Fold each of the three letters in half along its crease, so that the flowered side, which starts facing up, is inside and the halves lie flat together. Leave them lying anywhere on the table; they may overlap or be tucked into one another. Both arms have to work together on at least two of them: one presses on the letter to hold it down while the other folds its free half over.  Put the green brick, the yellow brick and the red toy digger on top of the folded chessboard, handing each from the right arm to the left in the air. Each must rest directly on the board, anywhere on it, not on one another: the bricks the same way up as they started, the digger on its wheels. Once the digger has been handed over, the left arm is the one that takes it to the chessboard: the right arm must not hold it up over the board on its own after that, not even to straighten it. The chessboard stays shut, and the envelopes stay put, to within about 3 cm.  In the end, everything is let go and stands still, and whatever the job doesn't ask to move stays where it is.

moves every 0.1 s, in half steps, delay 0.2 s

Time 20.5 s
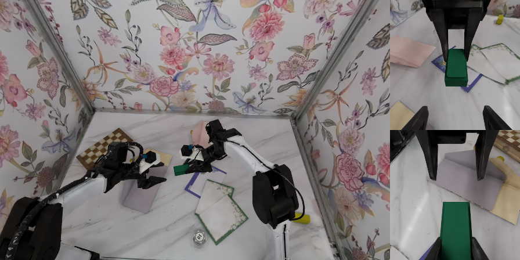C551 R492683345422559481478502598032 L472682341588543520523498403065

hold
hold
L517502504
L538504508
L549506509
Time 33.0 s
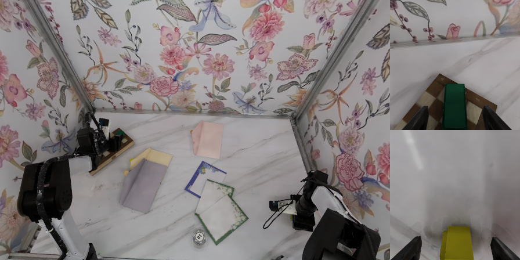C551 R602711306509599496522502598080 L409694395518547587598498481064

L502450507507502501500
L502452507507502501500
L501450508509502502500
L501448508510502500500
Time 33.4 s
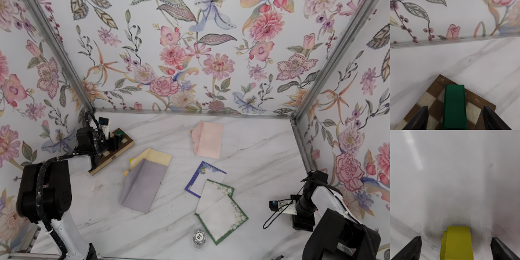C551 R602711306509599496522502598080 L409693395518548586598498481064

L501452508510502500500
L502468504507502501500
L502492501
L501508498
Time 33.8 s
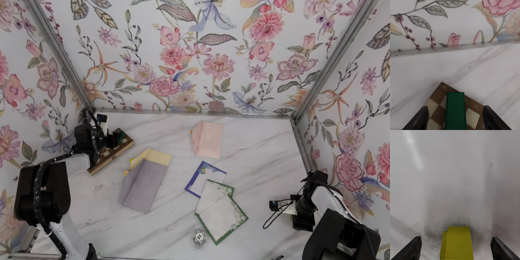C551 R602712306509599496522502598080 L409687397518544588598499481064

L501510498
L501510498
L498508499
L498508499
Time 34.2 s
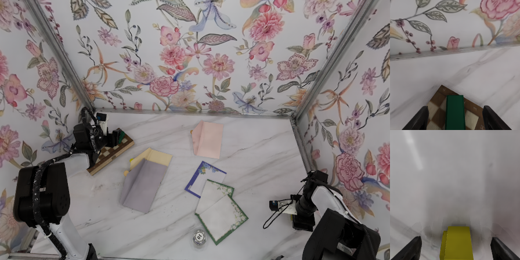C551 R602711306510599496522502598080 L409686397518543588598499480064

L498508499
L498508499
L498508499
L498508499
R498500499500500500460 L511506486497504500500
R498500499500500500460 L526506472497508500500
R498500499500500500460 L539506459497512500500
R498500499500500500478 L548498451500514500500
R498500499500500500487 L554482454504516501500
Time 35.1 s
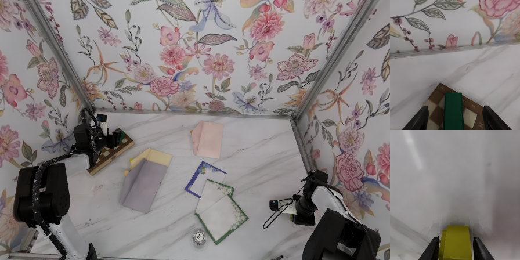C551 R602711306510599496522502598036 L410688395519545587598498479064

R498500499500500500492 L560474456506518502500
R498500499500500500492 L558476457507520504500
R498500499500500500492 L557478456506520502500
R498470499 L553484458506518502500
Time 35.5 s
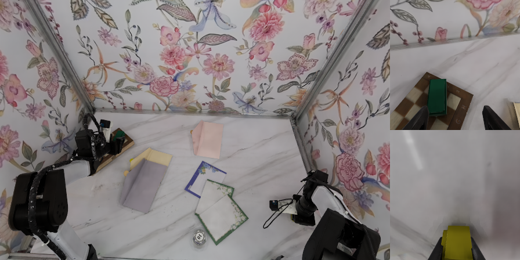C551 R602711306510599496522502598027 L415688388525546585596497473064

R498440499 L553484458506518502500
R500434500 L542486468506514502500
R492426501502506501490 L544484466506516502500
R477430494497512503490 L546484463506516502500
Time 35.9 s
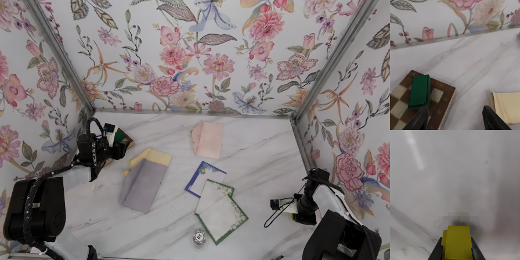C551 R603707307510599496522502598027 L422687382531546583594497466064

R454444496496528505490 L553484455506518502500
R439458499497540503490 L557486453504518501500
R429474498497552503490 L555486452504518501500
R429480498497560503490 L554490451504518501500
